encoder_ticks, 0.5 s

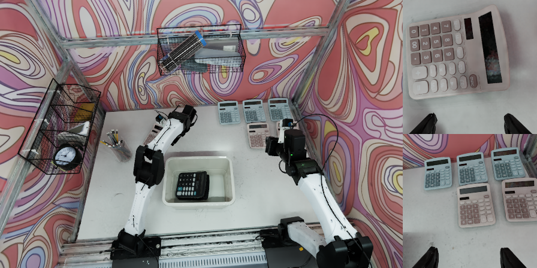R joints 4 60 51 -27 4 10, 335 -292 232, 81 -2 -58, -10 -99 -11, 55. L joints -26 141 128 -68 -32 -78, 497 163 77, 34 43 -84, 81 -59 2, 63. Camera -128 24 997, 56 -2 -83, -6 -100 -2
2092,2726,2623,1744,2093,2167,55,1749,3651,3501,1274,1682,1165,63

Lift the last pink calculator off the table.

2092,2726,2623,1744,2093,2167,57,1748,3718,3567,1203,1670,1081,64
